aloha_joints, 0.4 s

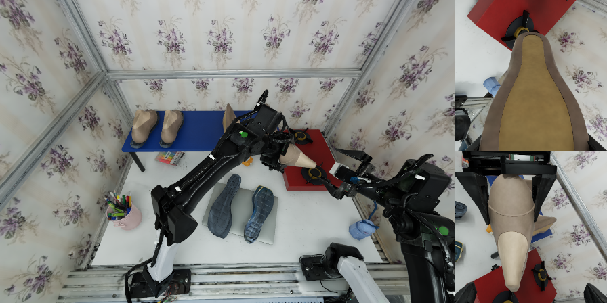R joints -17 37 59 -44 -42 -66, 215 -248 354, 84 47 -27, 50 -46 73, 94. L joints -51 118 131 -53 22 -106, 298 -155 314, 17 -77 -62, 65 -38 66, 75. Camera -74 83 789, 64 -6 -76, -8 -100 1
[-0.891, 2.068, 2.282, -0.931, 0.377, -1.857, 0.79, -0.292, 0.654, 1.027, -0.774, -0.737, -1.144, 0.99]

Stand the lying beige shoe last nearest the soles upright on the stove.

[-0.901, 2.084, 2.331, -0.885, 0.457, -1.896, 0.35, -0.293, 0.652, 1.010, -0.753, -0.764, -1.169, 1.00]
